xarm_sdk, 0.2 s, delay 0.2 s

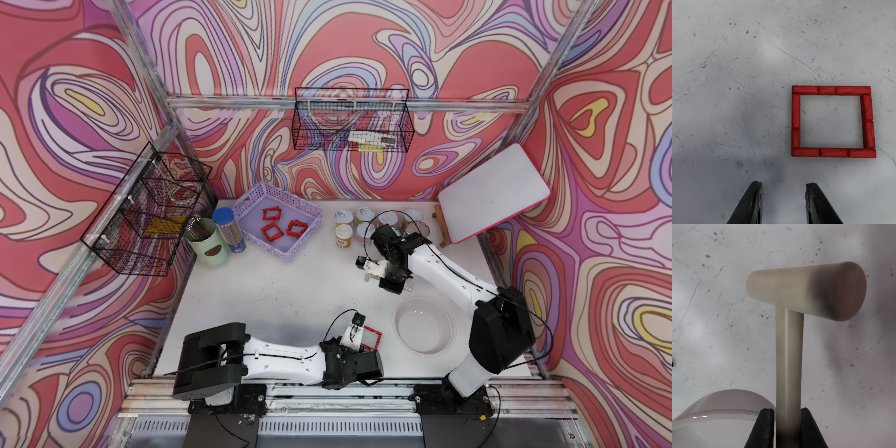R 292 -156 120, 15 -3 -99, 91 -39 15, 12. L 130 -30 53, 57 -21 -80, -38 -92 -3, 28. Camera -101 17 896, 63 0 -78, 0 -100 1
right.set_servo_cartesian([292.3, -156.0, 119.6, 171.3, -1.7, 66.9])
right.set_gripper_position(112)
left.set_servo_cartesian([129.7, -30.5, 52.8, -178.1, -37.1, -23.5])
left.set_gripper_position(252)

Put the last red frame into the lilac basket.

right.set_servo_cartesian([334.6, -135.2, 83.5, 177.9, -5.6, 66.9])
right.set_gripper_position(0)
left.set_servo_cartesian([139.1, -91.0, 47.4, -179.3, -37.7, -24.3])
left.set_gripper_position(256)
